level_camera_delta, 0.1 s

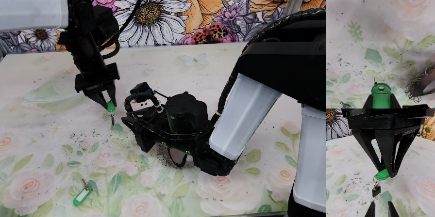R -93 424 391, -81 20 55, 56 0 83, 15. L -146 414 438, 19 98 -7, 95 -17 26, 20. Camera 512, -1 71 71, 100 2 0

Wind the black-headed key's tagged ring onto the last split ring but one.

R499500501501500501499 L508500502504529490495
